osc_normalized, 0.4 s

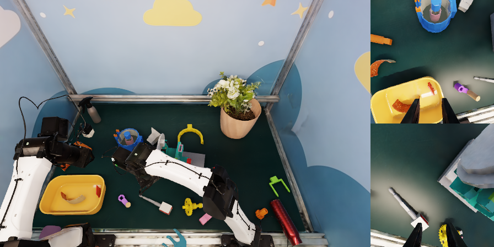R 221 53 151, 28 -10 -96, 51 -83 23, 34. L 260 307 231, 41 -11 -91, -27 -96 0, 30. Camera -117 -63 898, 63 0 -77, 0 -100 0

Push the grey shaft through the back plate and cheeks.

[-0.158, 0.003, -0.259, -0.059, 0.212, 0.355, 0.30, 0.000, 0.000, 0.000, 0.000, 0.000, 0.000, 0.38]
